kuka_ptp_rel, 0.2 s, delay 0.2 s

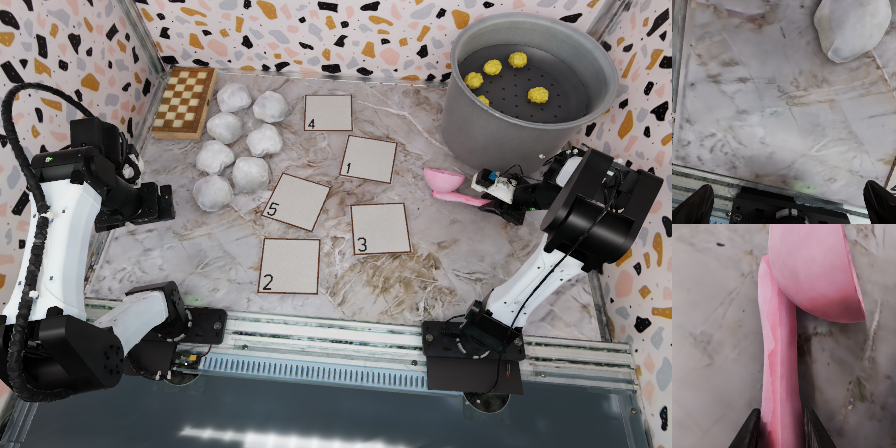R joints -30 106 58 -40 -38 -104, 319 -364 35, 32 52 -79, 94 -30 18, 28. L joints 13 57 55 -75 -1 -1, 173 347 170, 24 6 -97, 25 -97 0, 91. Camera -169 -36 844, 45 2 -89, 5 -100 0

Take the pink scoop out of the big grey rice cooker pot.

R: PTP_REL {A1 0.10, A2 0.54, A3 -0.53, A4 0.52, A5 -0.06, A6 0.07}
R: GRIP(17.4)
L: GRIP(92.0)
